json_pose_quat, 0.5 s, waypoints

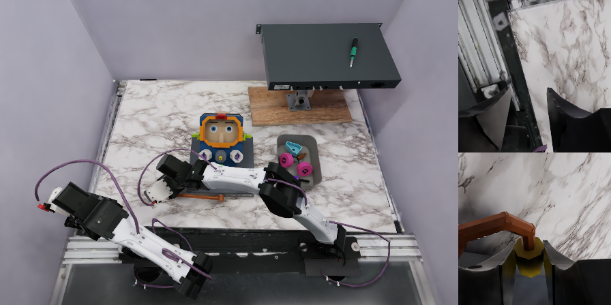R 244 232 51, 24 55 -80, 65 53 55, 30. L 70 416 178, 31 56 -77, 95 -26 18, 44. Camera -164 42 956, 49 -1 -87, -1 -100 1
{"right": {"position": [0.244, 0.232, 0.051], "rotation": [0.004, 0.371, 0.874, 0.314], "gripper": 0.030}, "left": {"position": [0.070, 0.416, 0.178], "rotation": [0.130, -0.730, -0.592, -0.316], "gripper": 0.044}}

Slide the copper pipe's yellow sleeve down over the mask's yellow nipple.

{"right": {"position": [0.235, 0.194, 0.139], "rotation": [-0.100, 0.365, 0.810, 0.448], "gripper": 0.019}, "left": {"rotation": [0.130, -0.729, -0.593, -0.316]}}
